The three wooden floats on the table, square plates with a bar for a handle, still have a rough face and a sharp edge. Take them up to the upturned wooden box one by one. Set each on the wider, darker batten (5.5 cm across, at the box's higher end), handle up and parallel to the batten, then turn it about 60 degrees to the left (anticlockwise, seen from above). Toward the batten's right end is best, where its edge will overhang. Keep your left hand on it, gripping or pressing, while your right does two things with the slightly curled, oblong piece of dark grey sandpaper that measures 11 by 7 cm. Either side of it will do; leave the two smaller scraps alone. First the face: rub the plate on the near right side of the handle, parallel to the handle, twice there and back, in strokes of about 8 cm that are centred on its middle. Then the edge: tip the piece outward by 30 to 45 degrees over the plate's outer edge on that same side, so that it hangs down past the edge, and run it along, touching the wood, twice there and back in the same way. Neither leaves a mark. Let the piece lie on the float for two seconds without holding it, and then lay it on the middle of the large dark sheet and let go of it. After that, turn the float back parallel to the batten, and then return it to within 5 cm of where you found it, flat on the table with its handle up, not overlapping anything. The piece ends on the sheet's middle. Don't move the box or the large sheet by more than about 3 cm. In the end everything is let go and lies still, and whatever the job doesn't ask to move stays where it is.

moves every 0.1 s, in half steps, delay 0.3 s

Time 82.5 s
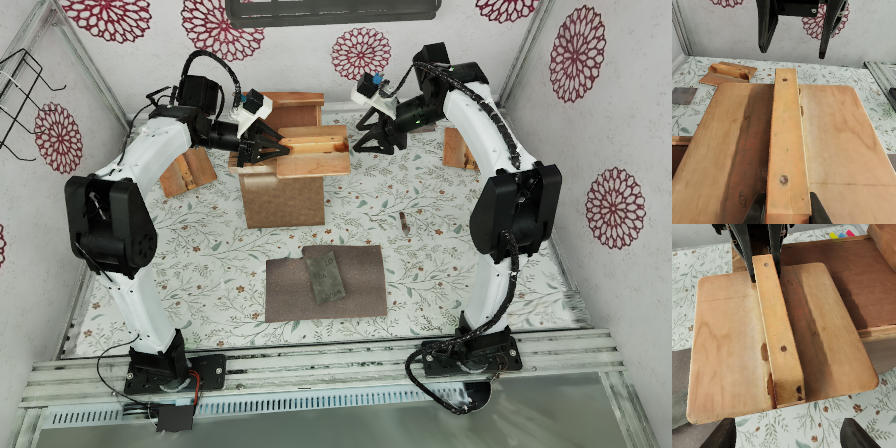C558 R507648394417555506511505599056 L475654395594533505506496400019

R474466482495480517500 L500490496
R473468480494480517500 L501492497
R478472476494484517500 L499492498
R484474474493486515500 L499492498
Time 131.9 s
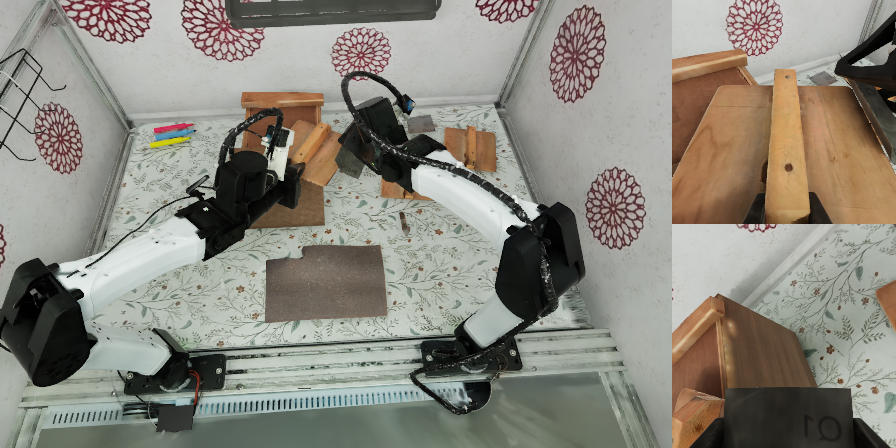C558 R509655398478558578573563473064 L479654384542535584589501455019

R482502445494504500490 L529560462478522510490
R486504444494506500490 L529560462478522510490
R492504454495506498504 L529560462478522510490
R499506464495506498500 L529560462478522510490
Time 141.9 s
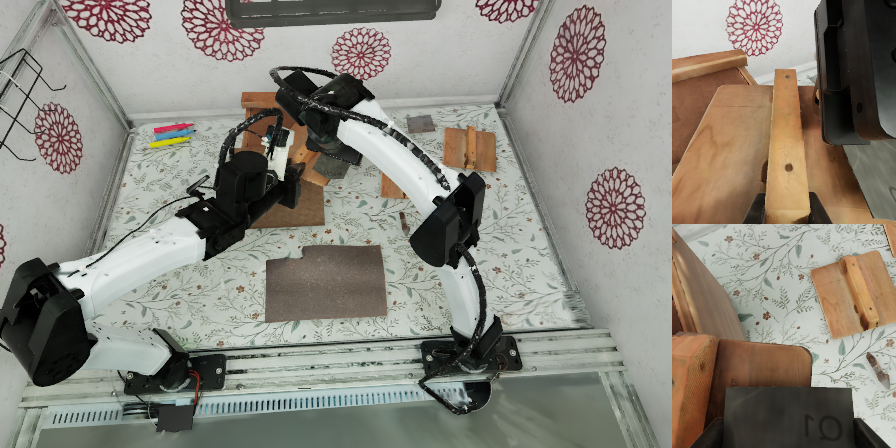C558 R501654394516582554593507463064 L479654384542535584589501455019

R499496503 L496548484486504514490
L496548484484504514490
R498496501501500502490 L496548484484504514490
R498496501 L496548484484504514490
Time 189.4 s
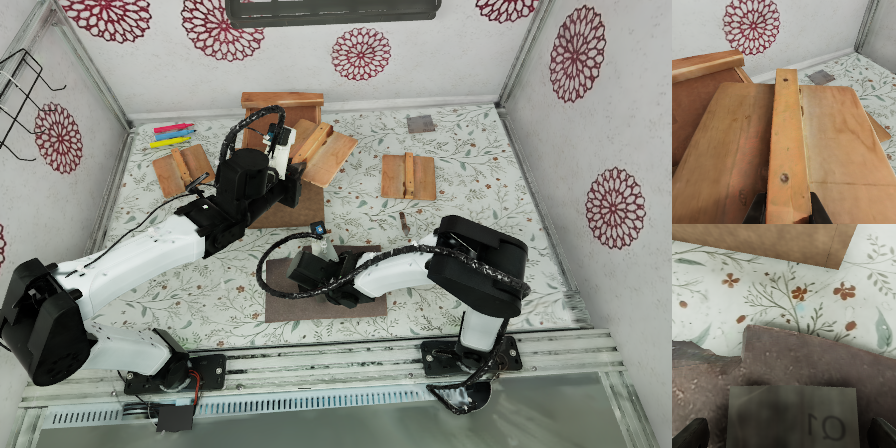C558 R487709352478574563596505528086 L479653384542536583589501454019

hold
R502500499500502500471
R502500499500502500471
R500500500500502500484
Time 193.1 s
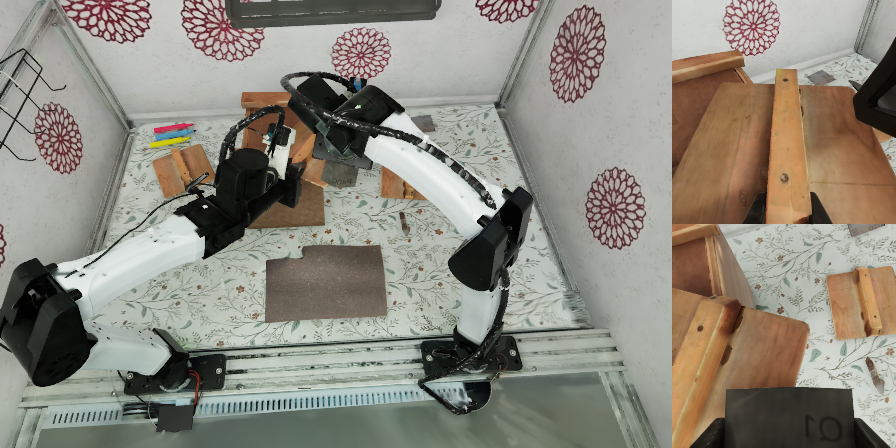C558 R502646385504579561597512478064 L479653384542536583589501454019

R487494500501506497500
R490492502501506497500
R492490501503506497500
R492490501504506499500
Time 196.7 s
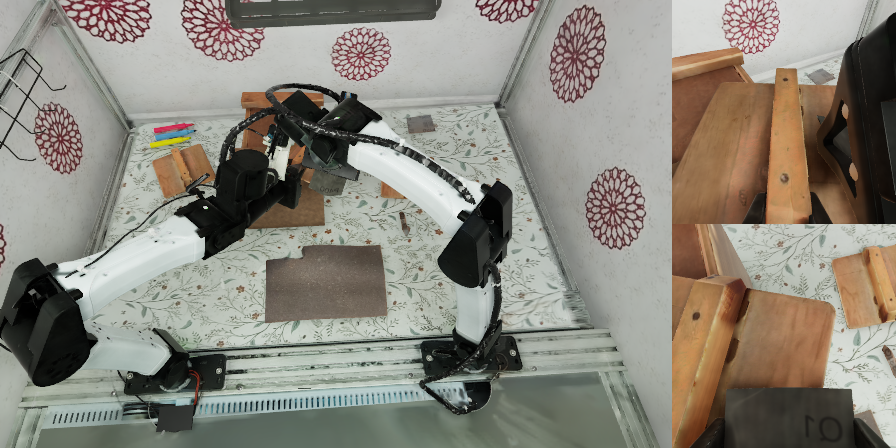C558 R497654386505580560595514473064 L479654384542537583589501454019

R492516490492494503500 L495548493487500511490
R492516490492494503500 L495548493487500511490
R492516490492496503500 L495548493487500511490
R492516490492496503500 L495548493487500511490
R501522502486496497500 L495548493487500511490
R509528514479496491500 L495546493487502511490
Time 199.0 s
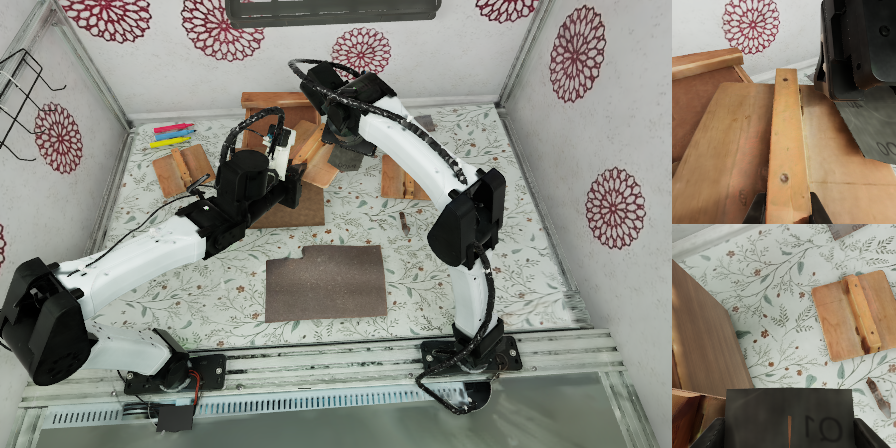C558 R508655402512581557594510467064 L479654384543536583589500454019

R485524488489498498500 L493546492488502513490
R474516458487494500500 L493546492488502513490
R471506432487490500500 L493546492488502513490
R472506431487490500500 L493546492488502513490
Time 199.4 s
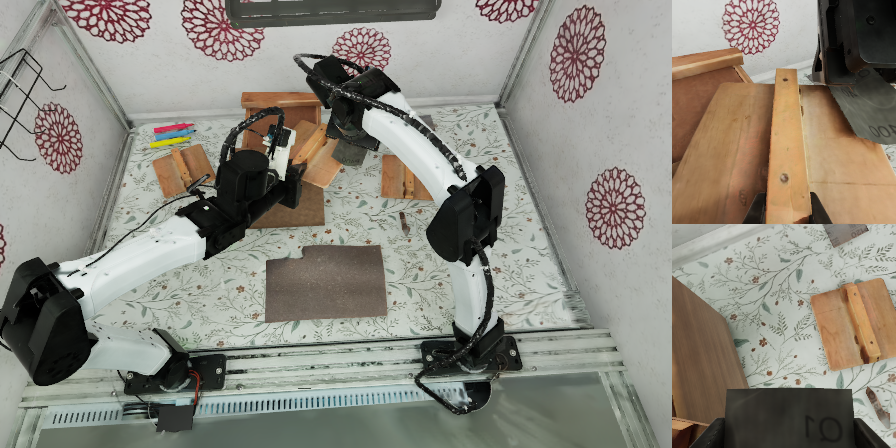C558 R509656405512581557594509467064 L479654384543536583589500454019

R475504426487490500500 L493546492488502513490
R483504432489494500500 L493546492488502513490
R485504431489496500500 L493546492486500514490
R481504426489494500500 L493546492488502513490
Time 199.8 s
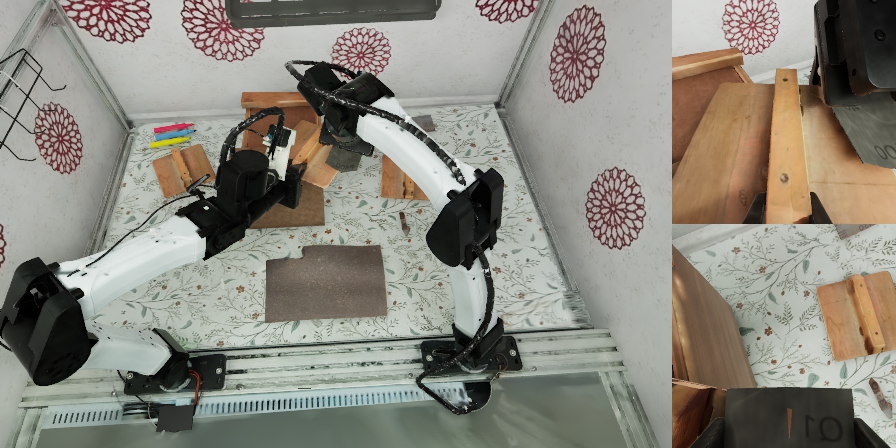C558 R505655399510581557595509471064 L480654384543536583589500454019

R481504426489494500500 L493546492488502513490
R483502425490494502500 L493546492488502513490
R489504436490498502500 L493546492486500514490
R493504447490500502500 L493546492486502514490
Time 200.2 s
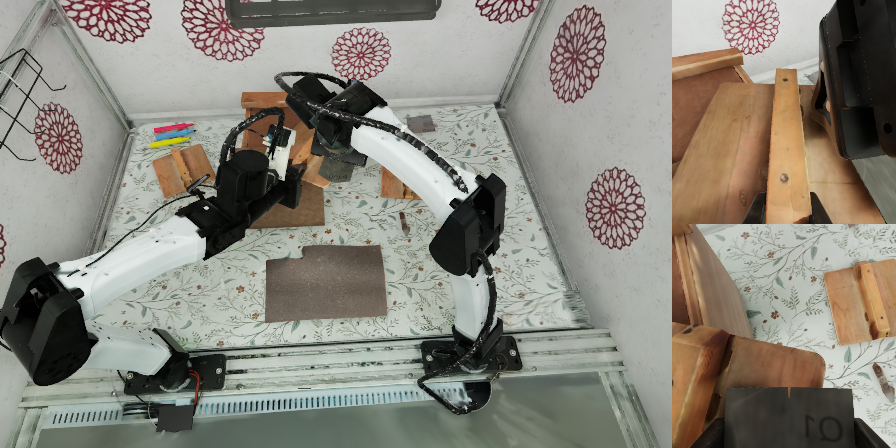C558 R500655392508581558596509474064 L480654384543536583589500454019

R515498477496504500490 L493546492488502513490
R537492501501508497490 L493546492488500513490
R541498519500510496504 L493546492486500514490
R542502532500512494500 L493546492486500514490
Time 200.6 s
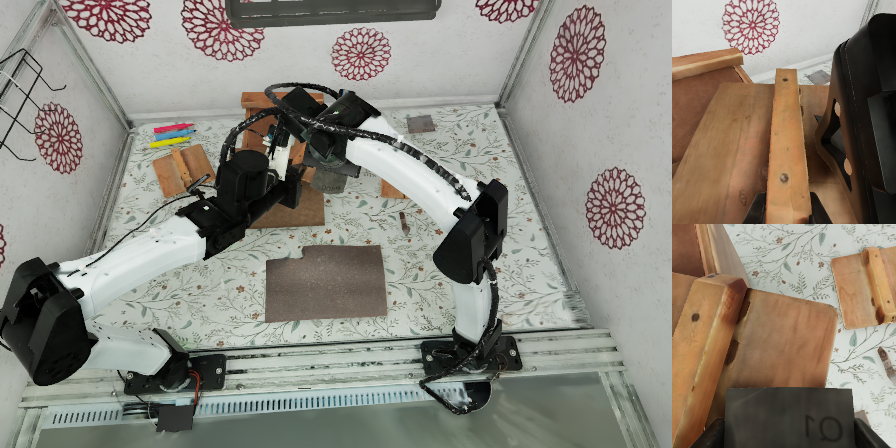C558 R497654386506581558596510475064 L480654384543536583589500454019

R543506542499514492500 L493546492488500513490
R534510545501512491490 L493546492488502513490
R528510541498508490504 L493546492486500514490
R529510538498506490500 L493546492486500514490
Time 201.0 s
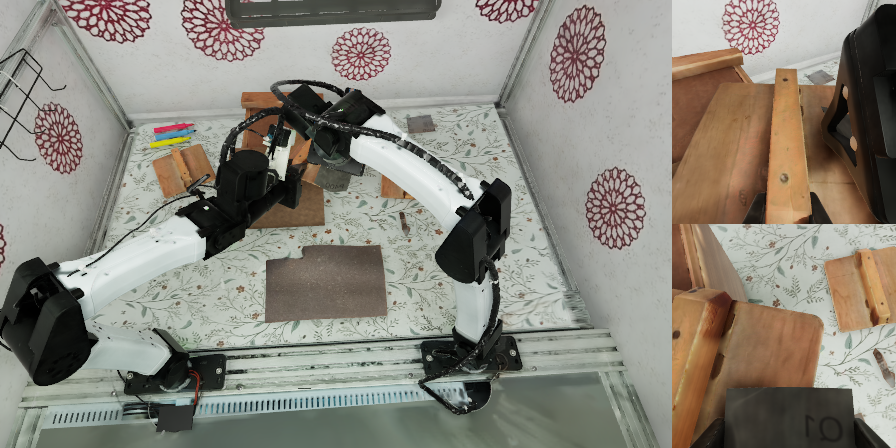C558 R501655389509581558595511471064 L480654384543536583589500454019

R529510538499506492500 L493546492488500513490
R528510536497504492490 L493546492488500513490
R525510538498502494490 L493546492486500514490
R522510541497500497504 L493546492486500514490
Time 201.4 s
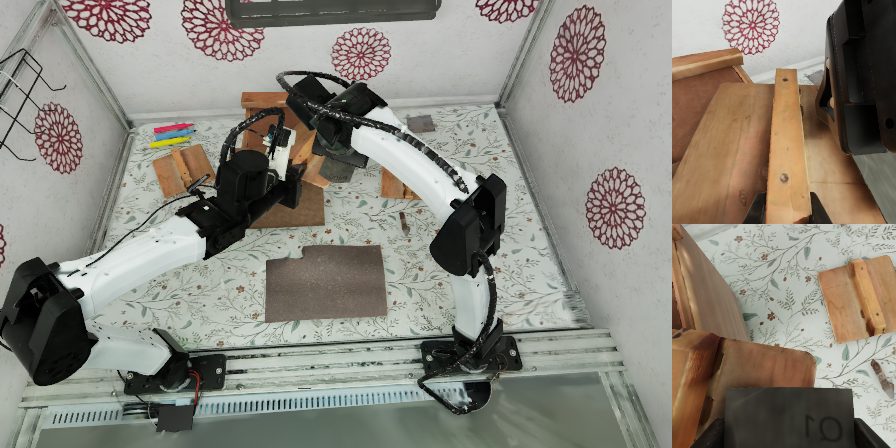C558 R503655394511581558594510468064 L480654384543536583589501454019

R521510539 L493546492486500514490
R521510539 L493546492486500514490
R520512537 L493546492486500514490
R520512537 L493546492486500514490
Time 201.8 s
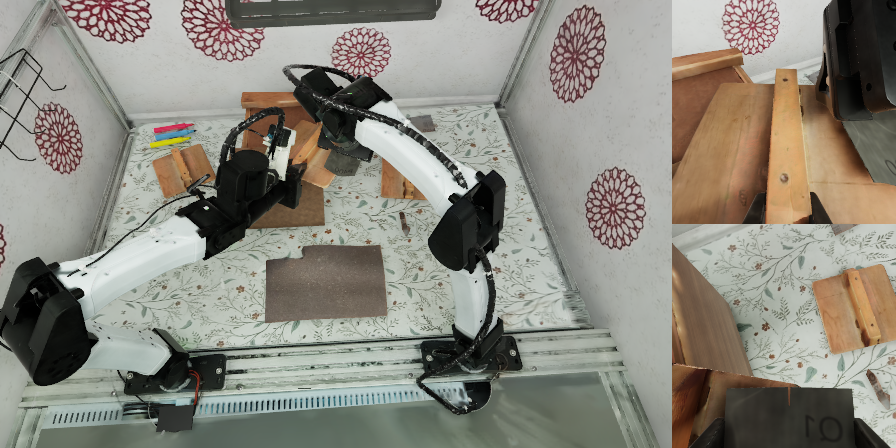C558 R506655399512581557594509467064 L480654384543536583589501454019

R518512536 L493546492486500514490
R517512534 L493546492486500514490
R500518511493500498500 L493546492486500514490
R483524489489500498500 L493546492486500514490
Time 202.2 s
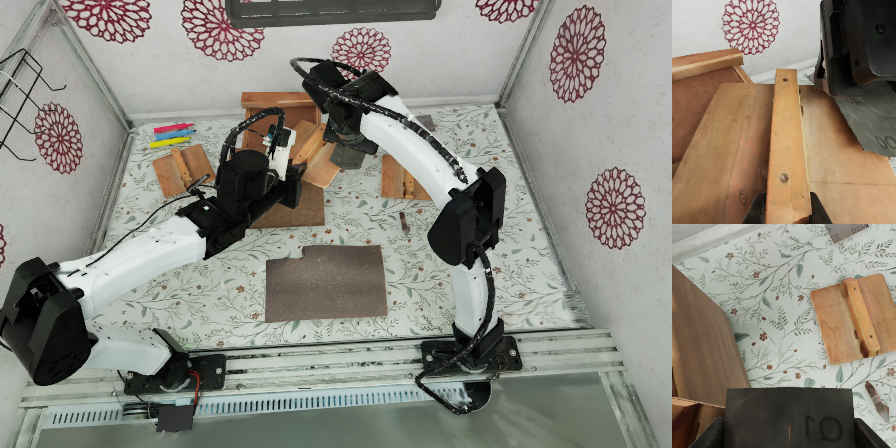C558 R509656403512581557594509467064 L480654384543536583589501454019

R474514458487496500500 L493546492486500514490
R471506432488492502500 L493546492486500514490
R472504431488490502500 L493546492486500514490
R475504426488490502500 L493546492486500514490
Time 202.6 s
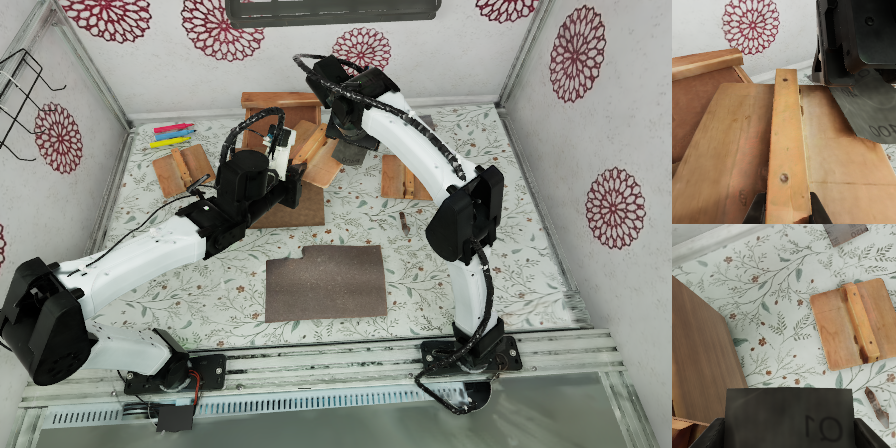C558 R509656405513581557594509467064 L480654384543536583589501454019

R480504433489494500500 L493546492486500514490
R483504432489494500490 L493546492486500514490
R480504429489494500490 L493546492486500514490
R481504426490494502504 L493546492486500514490
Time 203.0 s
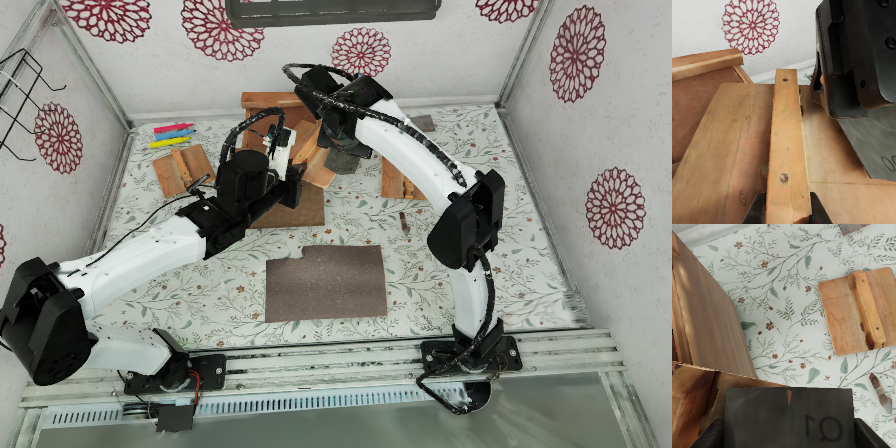C558 R504655397510581557595509471064 L480654384543536583589501454019

R481502426490494502500 L493546492486500514490
R487504436490498502500 L493546492486500514490
R493504447490500502500 L493546492488500513490
R505496468499504509500 L493546492486500514490
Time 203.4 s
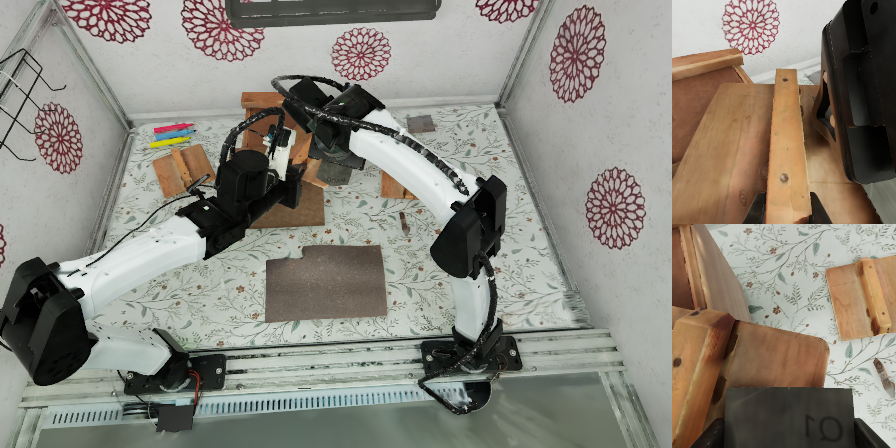C558 R499655389507581558596510475064 L480654384543536583589501454019

R513486483506508517500 L493546492486500514490
R516478492511510524500 L493546492486500514490
R516468503517512528500 L493546492486500514490
R510468505522512537500 L493546492485500512490
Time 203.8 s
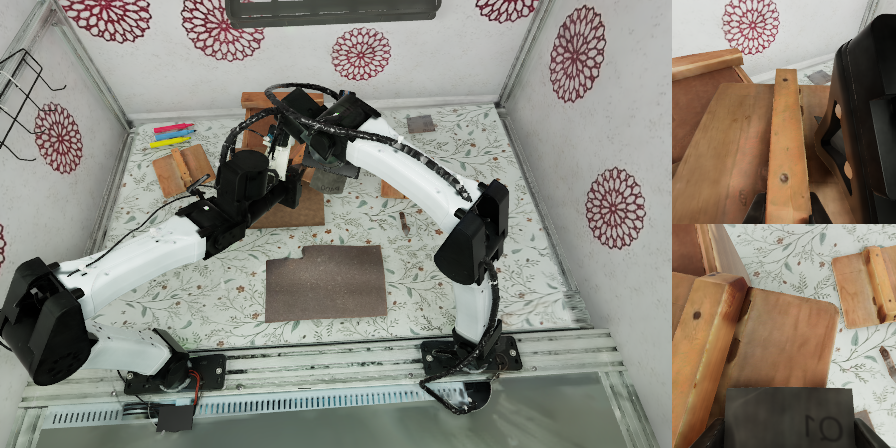C558 R498654385505581559596513474064 L480654384543536583589501454019

R508466504525512544500 L493546492486500514490
R510468503525514550500 L493546492486500514490
R505468507526516554500 L493546492486500514490
R495474510526514554500 L493546492485500512490
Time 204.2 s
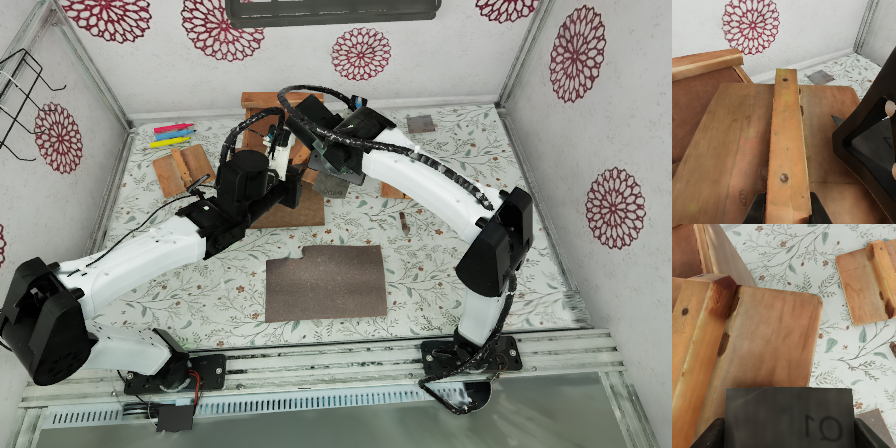C558 R500654383498577563593526472064 L480654384543536583589501454019

R489478510525510550490 L493546492485500512490
R485478510522508541490 L493546492485500512490
R483482511517506534504 L493546492485500512490
R482486509514504531500 L493546492486500514490
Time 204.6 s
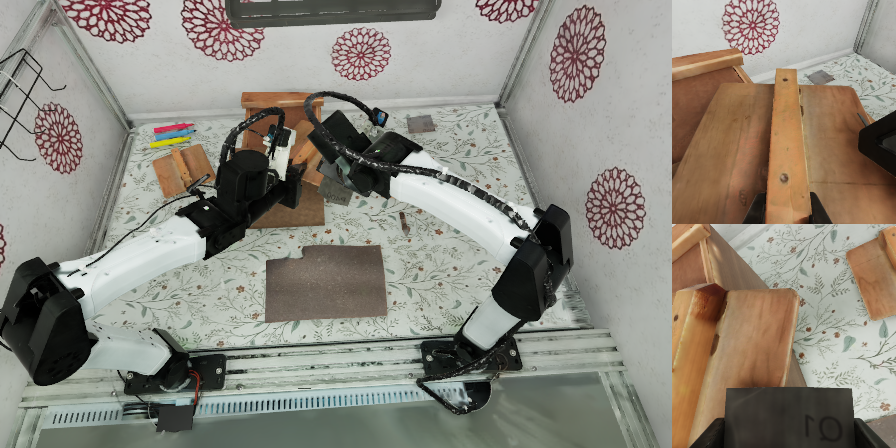C558 R502655382487570571584546470064 L480654384543536583589501454019

R482492509513504529500 L493546492485500512490
R482496509512502527500 L493546492486500514490
R481498507511502524500 L493546492485500512490
R481496507509500518500 L493546492485500512490
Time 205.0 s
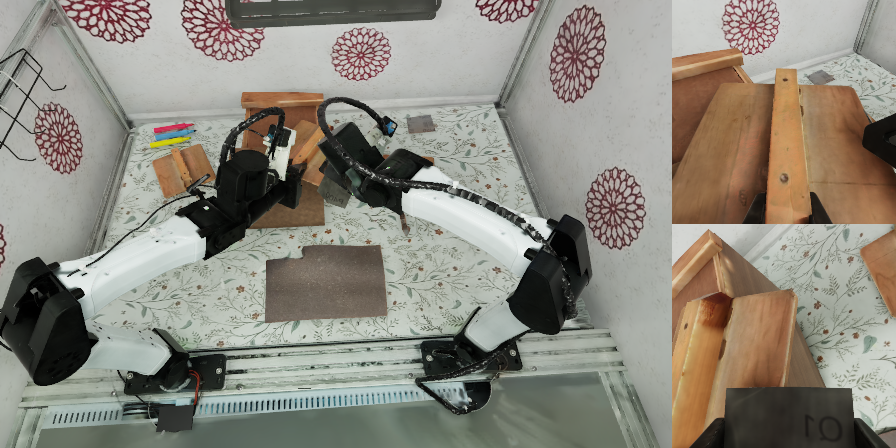C558 R503655382482564575577557470064 L480654384543536583589501454019

R481496507505498513500 L493546492485500512490
R483496506504498511500 L493546492486500514490
R482496504503496509500 L494546489485502512490
R482496504503496509500 L494546489485502512490
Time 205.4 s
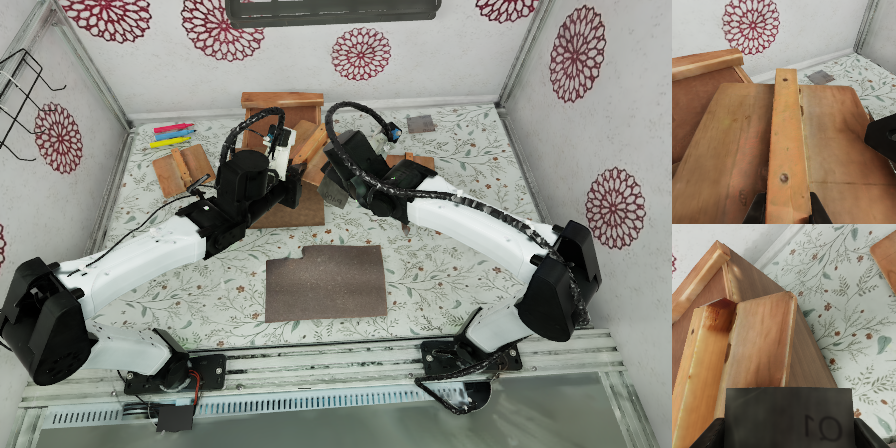C558 R502655382480560578573562471064 L479654384543536583589501454019

R484496504501496508500 L494546489485502512490
R484496504501496508500 L494546489485502512490
R484496504501496508500 L494546489485502512490
R492494514506492511500 L499548485485506512490
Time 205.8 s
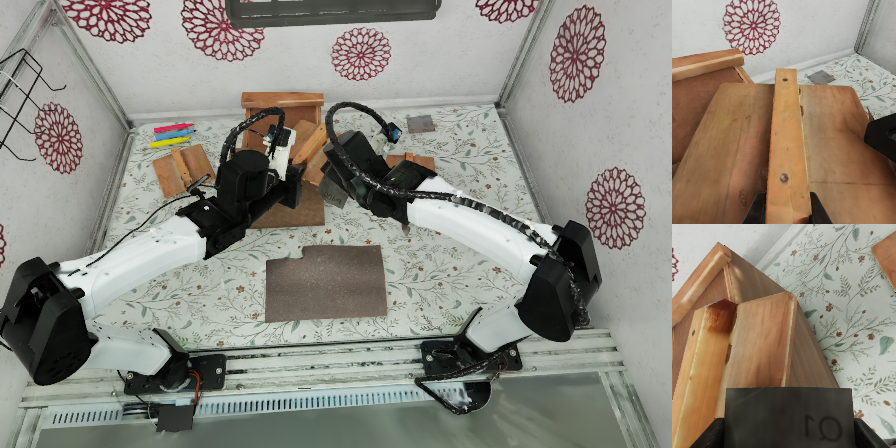C558 R502655382480559578572563471064 L479654384542536583589501454019

R499490522509490512500 L506550481483508513490
R502492533508490510500 L513552478483512511490
R505494543505494509500 L518554474481516511490
R507496548505496502490 L521556471480518509490
R506500551506498500504 L526558467478522510490
R506496551506498500500 L526558467478520510490
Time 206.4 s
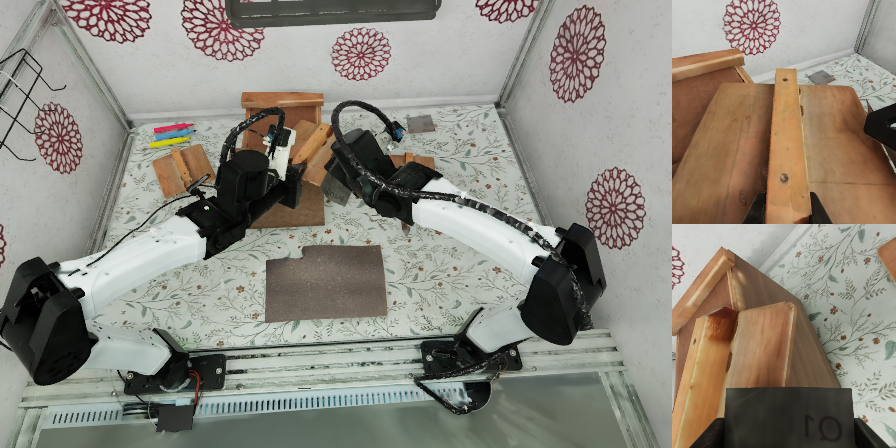C558 R504655385476557578570566473064 L479654384542536583589501454019

R503494550506496500500 L526558467478520510490
R500490547504496500500 L526558467478520510490
R498486546505494502500 L526558467478522510490
R497482544506492504490 L526558467478522510490
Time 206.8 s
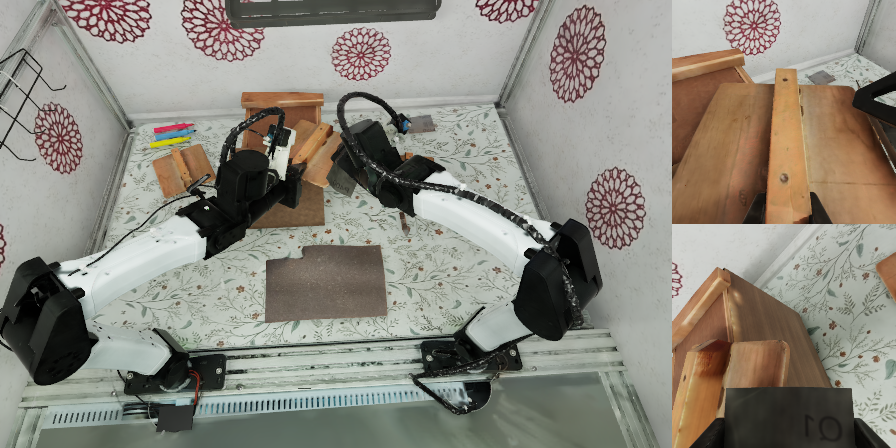C558 R508656391479557580570565472064 L479654384542536583589501455019

R499484543506492504490 L526558467478522510490
R500484545506492504504 L528558466478522510490
R497482544508492504500 L528558466478522510490
R497480544508492505500 L526558467478522510490
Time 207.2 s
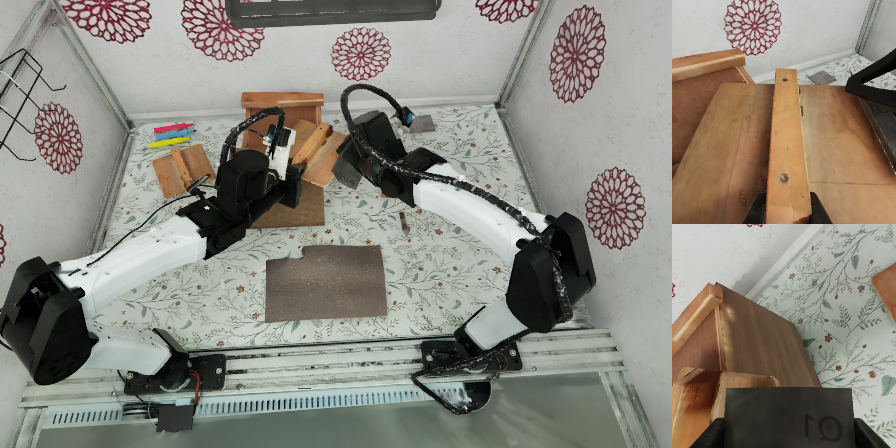C558 R511657396480558579571564471064 L479654384542536583589501455019

R497478544507494508500 L528558466478522510490
R494476543509494507500 L528558466478522510490
R494474541509494507500 L528558466478522510490
R480474516507490508500 L528558466478522510490
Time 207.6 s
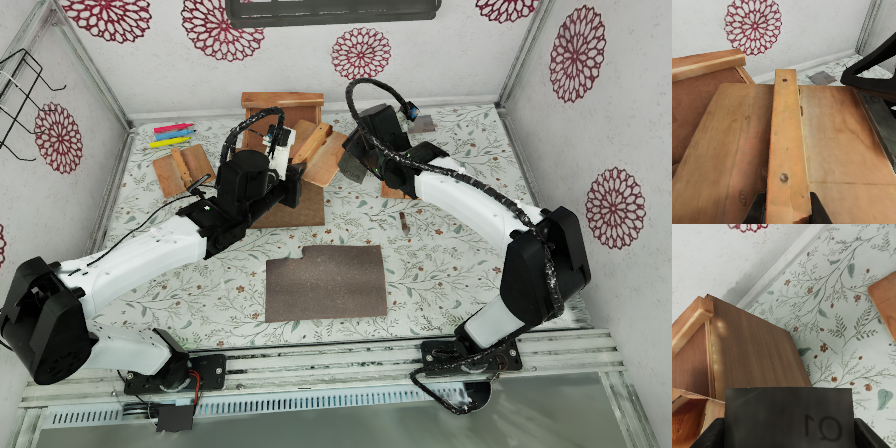C558 R513659401480559578571563470064 L479654384542536583589501455019

R467474493505488509500 L528558466478522510490
R457474465503488509500 L528558466478522510490
R447476438502486510500 L528558466478522510490
R443476425502486510500 L526558467478522510490
